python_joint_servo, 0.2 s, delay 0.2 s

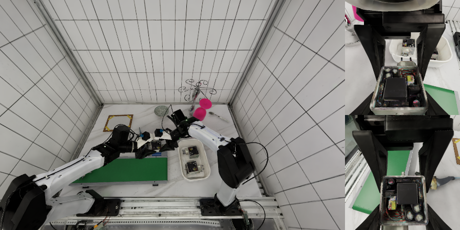R joints 30 103 78 -45 -51 -64, 266 3 166, -22 78 -59, 97 25 -2, 59. L joints -29 75 41 -5 38 27, 255 44 168, 23 -84 -50, -97 -26 0, 59. Camera -54 -65 800, 65 0 -76, 0 -100 0
right.servo_j([0.529, 1.798, 1.353, -0.792, -0.892, -1.113])
right.gripper.move(0.059)
left.servo_j([-0.500, 1.308, 0.716, -0.092, 0.668, 0.466])
left.gripper.move(0.059)

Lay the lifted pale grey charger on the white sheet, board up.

right.servo_j([0.529, 1.798, 1.353, -0.792, -0.893, -1.114])
right.gripper.move(0.078)
left.servo_j([-0.500, 1.306, 0.719, -0.095, 0.669, 0.466])
left.gripper.move(0.045)
